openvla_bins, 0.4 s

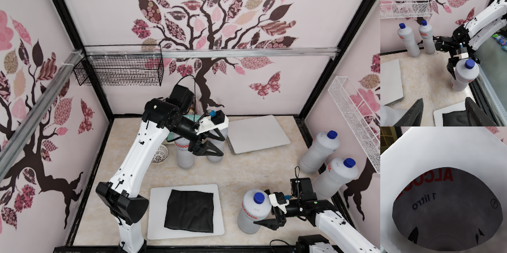R 229 299 730, -99 11 11, -1 -74 67, 77. L 93 59 638, 86 44 24, -19 73 -65, 54. Camera 918, -2 -66 -75

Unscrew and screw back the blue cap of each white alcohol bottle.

129 128 129 127 128 128 100 128 128 128 128 128 128 147
